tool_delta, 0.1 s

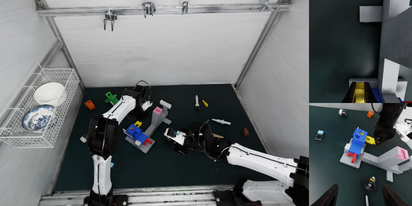R 73 702 365, -73 53 43, 33 -27 90, 69. L -79 788 537, 12 98 17, 81 0 -59, 15. Camera 875, 0 77 64, 100 1 0

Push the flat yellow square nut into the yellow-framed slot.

R500500500500500500501 L499499498500500499485
